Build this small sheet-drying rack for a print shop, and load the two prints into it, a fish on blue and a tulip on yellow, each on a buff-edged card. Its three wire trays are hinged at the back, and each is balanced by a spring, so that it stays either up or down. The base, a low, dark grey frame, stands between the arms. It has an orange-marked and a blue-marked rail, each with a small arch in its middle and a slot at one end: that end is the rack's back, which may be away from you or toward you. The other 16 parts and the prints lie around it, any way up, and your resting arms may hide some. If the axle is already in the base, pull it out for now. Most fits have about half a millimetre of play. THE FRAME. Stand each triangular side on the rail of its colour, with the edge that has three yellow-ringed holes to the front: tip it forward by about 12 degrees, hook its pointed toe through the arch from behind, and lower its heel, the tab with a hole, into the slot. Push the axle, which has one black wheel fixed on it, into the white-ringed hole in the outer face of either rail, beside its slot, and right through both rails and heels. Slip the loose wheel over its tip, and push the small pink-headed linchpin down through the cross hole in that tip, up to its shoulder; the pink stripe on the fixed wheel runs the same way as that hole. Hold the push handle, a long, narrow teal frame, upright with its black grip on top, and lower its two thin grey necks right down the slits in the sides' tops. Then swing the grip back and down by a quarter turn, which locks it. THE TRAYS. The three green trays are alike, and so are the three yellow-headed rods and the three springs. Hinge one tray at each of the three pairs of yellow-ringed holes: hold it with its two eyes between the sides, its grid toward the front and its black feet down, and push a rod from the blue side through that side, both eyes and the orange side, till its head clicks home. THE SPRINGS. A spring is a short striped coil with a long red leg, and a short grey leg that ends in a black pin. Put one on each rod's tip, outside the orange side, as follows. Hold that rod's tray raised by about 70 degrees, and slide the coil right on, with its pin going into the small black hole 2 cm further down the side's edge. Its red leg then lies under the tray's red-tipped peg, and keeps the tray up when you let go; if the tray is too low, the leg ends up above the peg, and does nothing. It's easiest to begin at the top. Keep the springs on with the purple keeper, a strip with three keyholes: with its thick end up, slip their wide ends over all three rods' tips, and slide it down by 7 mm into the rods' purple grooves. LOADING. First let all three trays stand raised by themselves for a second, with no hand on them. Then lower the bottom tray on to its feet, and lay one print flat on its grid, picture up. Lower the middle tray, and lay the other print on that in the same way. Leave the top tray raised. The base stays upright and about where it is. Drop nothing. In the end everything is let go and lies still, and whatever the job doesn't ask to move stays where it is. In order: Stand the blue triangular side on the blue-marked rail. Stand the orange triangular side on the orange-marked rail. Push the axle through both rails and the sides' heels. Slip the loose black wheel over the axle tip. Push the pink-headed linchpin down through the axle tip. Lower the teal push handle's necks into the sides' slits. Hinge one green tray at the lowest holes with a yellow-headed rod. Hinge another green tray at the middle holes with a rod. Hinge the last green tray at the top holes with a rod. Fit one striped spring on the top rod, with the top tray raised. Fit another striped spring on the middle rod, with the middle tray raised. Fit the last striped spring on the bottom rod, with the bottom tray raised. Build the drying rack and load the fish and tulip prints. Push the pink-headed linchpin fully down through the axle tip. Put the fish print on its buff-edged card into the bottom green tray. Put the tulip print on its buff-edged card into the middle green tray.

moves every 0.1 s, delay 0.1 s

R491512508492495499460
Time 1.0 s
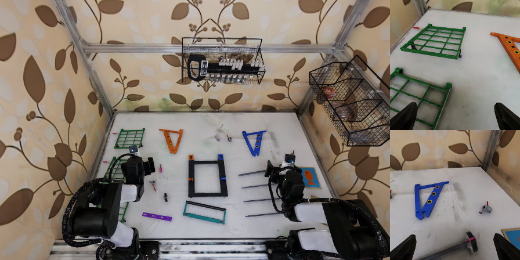C551 R595702369516530594599498484094 L433710375479552583597501524093

R483523516484490499460
R472529532478485499460
R465528544475481500469
R459527551474479501479
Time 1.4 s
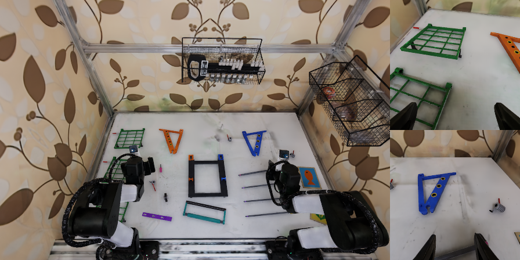C551 R588709380505548588600495497027 L433710375479552583597501524093

R457528552474478501494
R458526547476480502500
R461524542478481502500
R470514537486486502500
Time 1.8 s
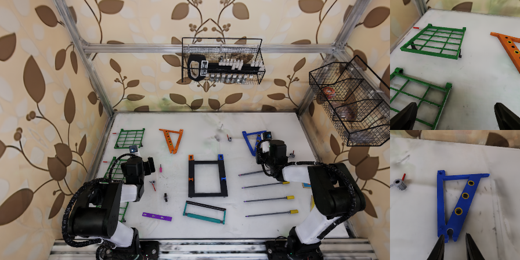C551 R578713397491563577599497514024 L433710375479552583597501524093

R477505536493490502500
R485503521496494501500
R490502510497496501500
R494502501497498500500
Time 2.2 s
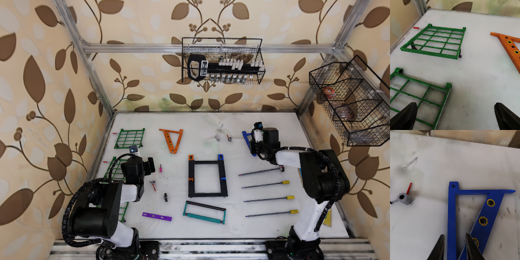C551 R573714406485567573598500521024 L433710375479552583597501524093

R495502500
R495500502
R496498503
R497498503
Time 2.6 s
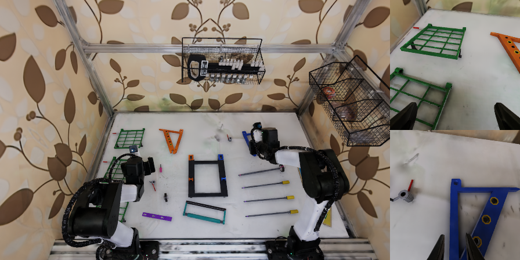C551 R572714406484567572598500522024 L433710375479552583597501524093

hold
R499502500
R499502500
hold
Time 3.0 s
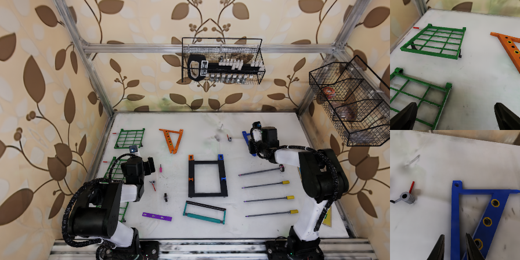C551 R572714406484568572598500522024 L433710375479552583597501524093

hold
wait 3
R498502510504500501500
R497505520506500502500
R496513527506500502500
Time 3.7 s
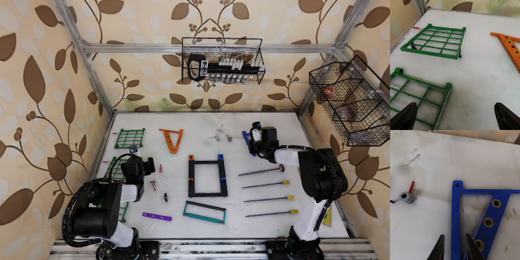C551 R572716408484567572598500522024 L433710375479552583597501524093

R495517530505500502500
R496514525504500501500
R497510520503501501500
R498502513503501501500
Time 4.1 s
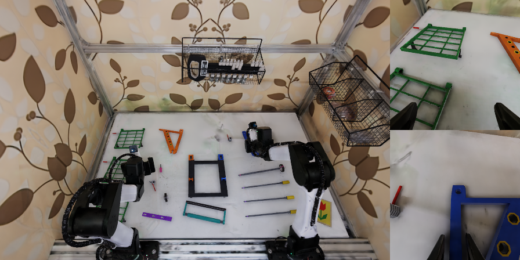C551 R570724414483568572597500523024 L433710375479552583597501524093

R499497509503501501500
R500496504
R501497503
R501497503
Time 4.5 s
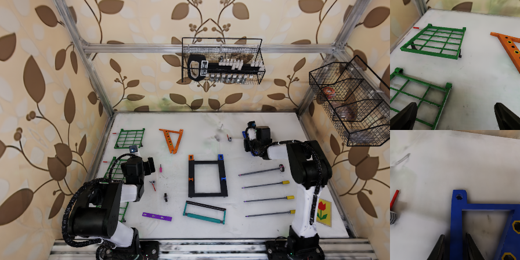C551 R570724416483567572597500523024 L433710375479552583597501524093

R501497503
R501498503
R501498502
hold
hold
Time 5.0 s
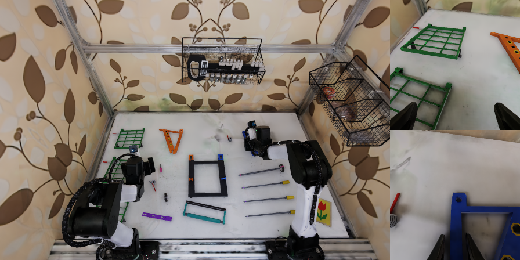C551 R570723417483565574597501522024 L433710375479552583597501524093

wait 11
R502502499
R504502498
R504502498
R503502498
R502502498
R502502498
R502502498500500499476
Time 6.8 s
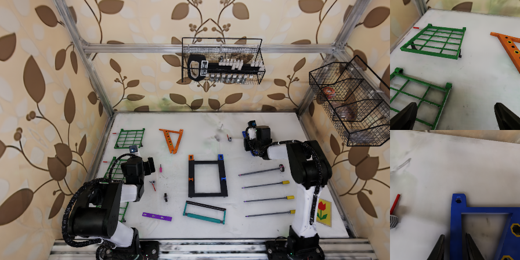C551 R570723417483565574598501522024 L433710375479552583597501524093

R502502498500500499476
R502501499500500499488
R502501499500500499488
R502501499499500499488
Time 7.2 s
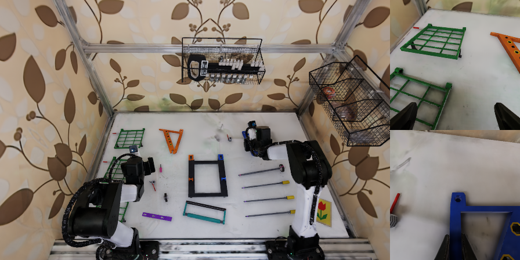C551 R570723416483565574598501522013 L433710375479552583597501524093

R502501499
R502501499
R501501499
R501501499
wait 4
R501499494495501501490 L509507504494503500460
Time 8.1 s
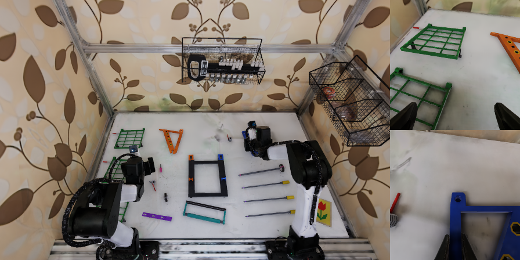C551 R570723416482565574597501523013 L433710375479552583597501524084

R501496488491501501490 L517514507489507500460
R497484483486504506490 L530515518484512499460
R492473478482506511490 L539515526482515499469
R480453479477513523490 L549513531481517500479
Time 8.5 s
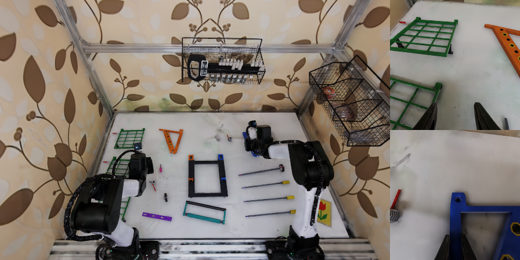C551 R570721413483572567598504520013 L440712381487561578599502515029

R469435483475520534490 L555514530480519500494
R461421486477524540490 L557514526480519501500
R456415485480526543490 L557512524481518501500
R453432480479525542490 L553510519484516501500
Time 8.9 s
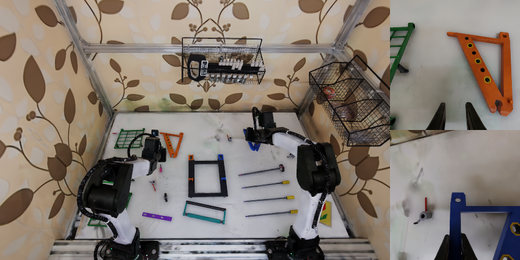C551 R563700411472579555591539491013 L460713396504573569600501493024

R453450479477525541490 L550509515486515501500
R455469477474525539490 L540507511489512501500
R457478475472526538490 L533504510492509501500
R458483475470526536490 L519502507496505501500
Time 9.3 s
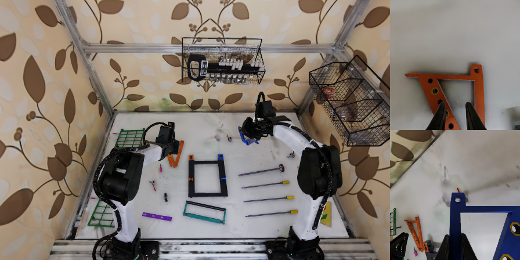C551 R554694406460580544571558460013 L473713402511577562598500483024

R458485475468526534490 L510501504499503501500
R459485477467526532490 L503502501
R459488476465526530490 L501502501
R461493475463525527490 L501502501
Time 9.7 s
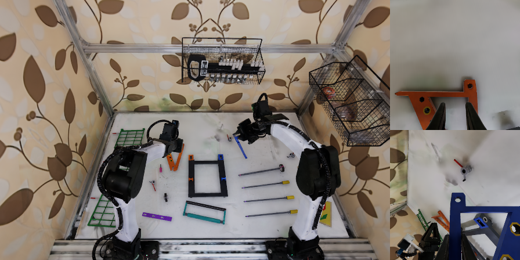C551 R545692399448579532539555427013 L475713403512578562598500481024

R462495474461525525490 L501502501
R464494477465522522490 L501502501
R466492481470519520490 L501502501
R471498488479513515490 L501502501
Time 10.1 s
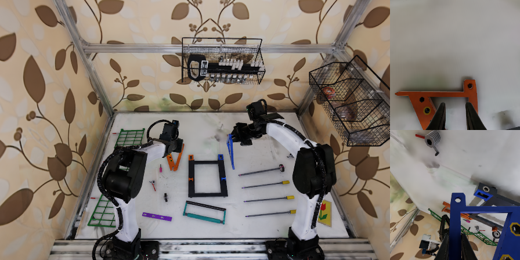C551 R537693392439577518509529405013 L475714403512578562598500480024

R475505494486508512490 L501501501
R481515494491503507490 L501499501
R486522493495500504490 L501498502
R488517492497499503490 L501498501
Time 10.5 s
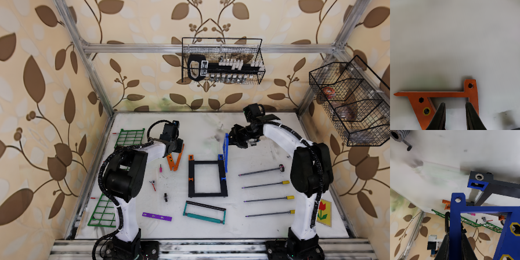C551 R535697391437576515502520402013 L475714403512578561598500480024

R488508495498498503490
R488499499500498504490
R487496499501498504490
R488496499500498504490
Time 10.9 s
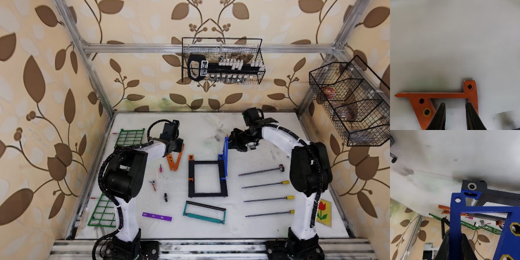C551 R535700390438577513502519402013 L475713403512578562598500480024

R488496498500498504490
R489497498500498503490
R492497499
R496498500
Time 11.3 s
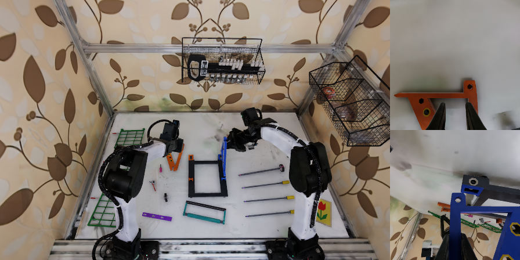C551 R533699389435575512504519402013 L475713403512578562598500480024

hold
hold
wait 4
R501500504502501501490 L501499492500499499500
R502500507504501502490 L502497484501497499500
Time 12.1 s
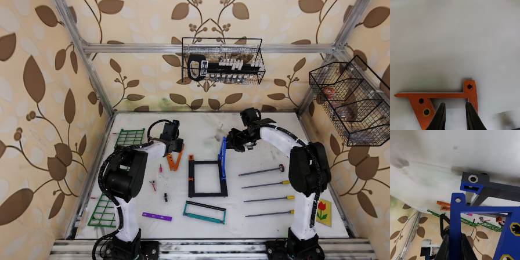C551 R532699389435575512504519402013 L475713403512578561598500480024

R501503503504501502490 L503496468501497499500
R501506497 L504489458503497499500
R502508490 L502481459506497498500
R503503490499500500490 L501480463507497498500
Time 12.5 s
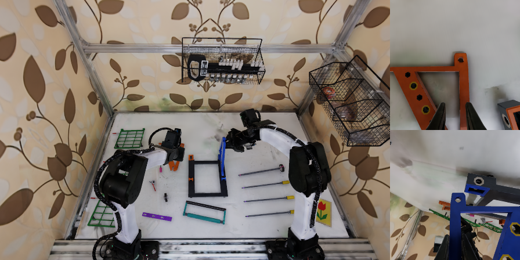C551 R532701389434573514503521402013 L478717388513581557598500478024

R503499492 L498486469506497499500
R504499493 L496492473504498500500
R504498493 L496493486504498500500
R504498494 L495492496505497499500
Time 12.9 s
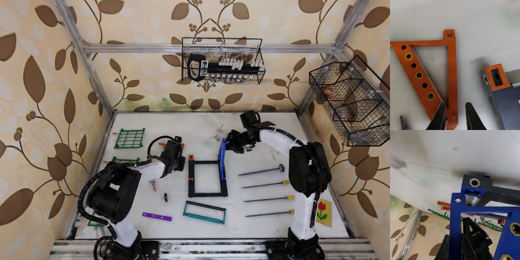C551 R531701389433573513502520402013 L478716377513581558597500477024

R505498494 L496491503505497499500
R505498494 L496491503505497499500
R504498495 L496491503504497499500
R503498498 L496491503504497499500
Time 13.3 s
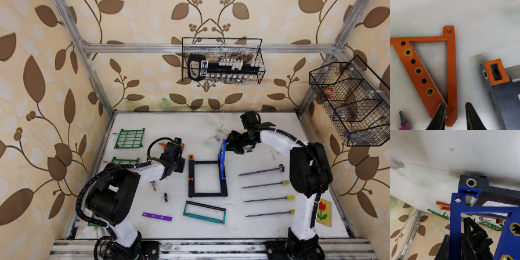C551 R532701388433573513502520402013 L478715377513580558597500478024

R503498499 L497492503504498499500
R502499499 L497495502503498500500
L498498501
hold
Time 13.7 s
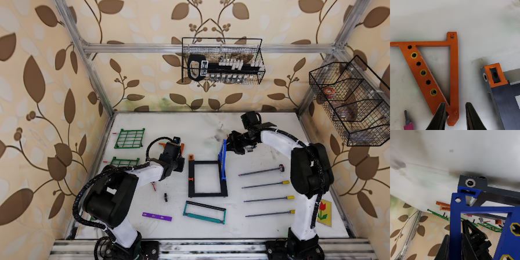C551 R532701388434573514503521402013 L478713378513578561598500480024

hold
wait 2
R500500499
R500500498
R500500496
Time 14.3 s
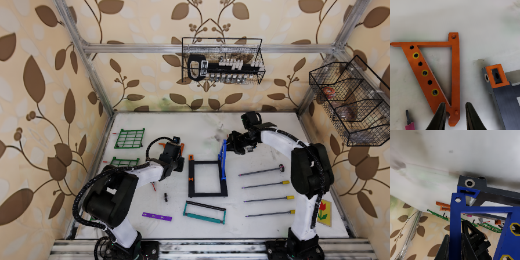C551 R533701387434574514503521402013 L477713378512578562598501480024

R500500495
R499501493
R499502492497500500490
R499504491496500500490
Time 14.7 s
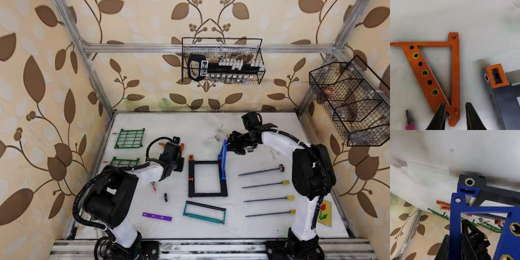C551 R533700387433573516503523403013 L477713378512578562598501480024

R499505489495500500490
R499505489495500500490
R499505490495500500490
R499506490495500499490
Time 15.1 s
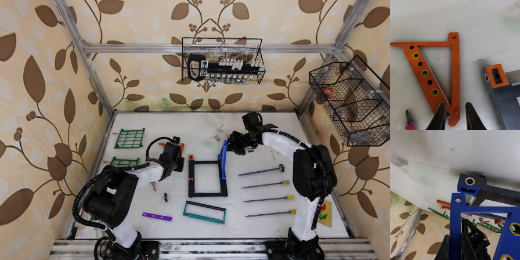C551 R533700387433573516503524403013 L477713378512578562598501480024

R499506490494500499490
R499506490494500499490
R499506490494500499490
R499506490495500499490
R499505491495500500490
R500503496
hold
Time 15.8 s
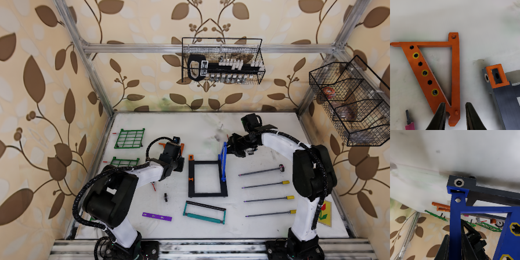C551 R533702384434574513503519402014 L477713378512578562598501480024

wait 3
R501501502498500501490
R502503502496500501490
R502504503495500501490
R500505504494500501490
R500505504493500501490
R500506504493500501490
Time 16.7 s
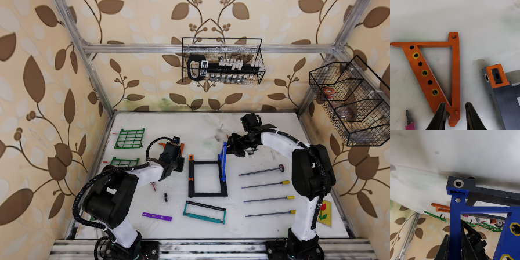C551 R533702384435575511503517401014 L477713378512578562598501480024

R500506504493500502490
R500507504492500502490
R500508504492500502490
R500508503491500502490
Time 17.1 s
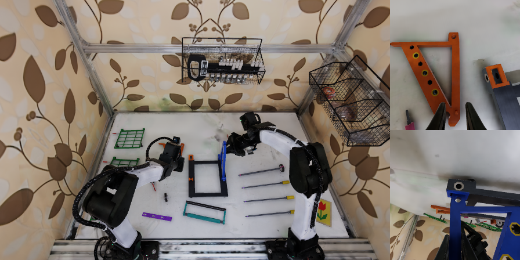C551 R533704385435576507503512401013 L477713378512578562598501480024

R500508502492500502490
R500508502492500502490
R500508502492500502490
R499508502491500502490
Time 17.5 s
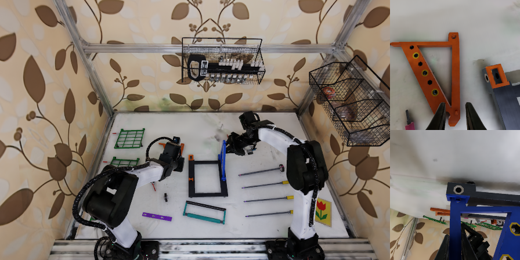C551 R533705386435576504503508400013 L477713378512578562598501480024

R500509502491500502490
R500508502492500503490
R500508502493500503490
R499508503493500503490
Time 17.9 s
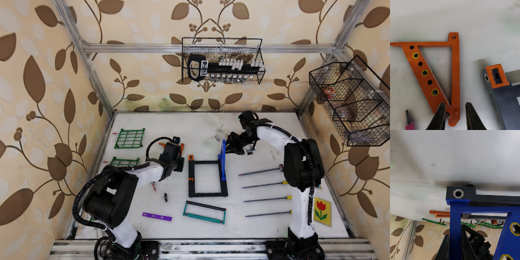C551 R533706387435576501503504400013 L477713378512578562598501480024

R499507503494500502490
R499506502495500502490
R499505502497500502490
R499504502497500502490
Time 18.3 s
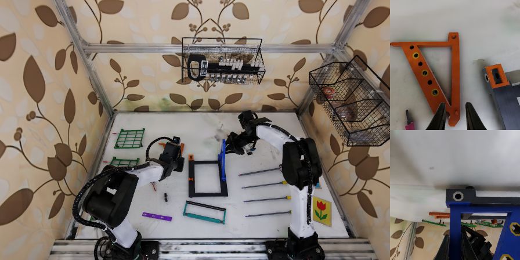C551 R533707387435576499503501400013 L477713378512578562598501480024

R499505502497500502490
R499504502497500502490
R499504501498500502490
R499503501
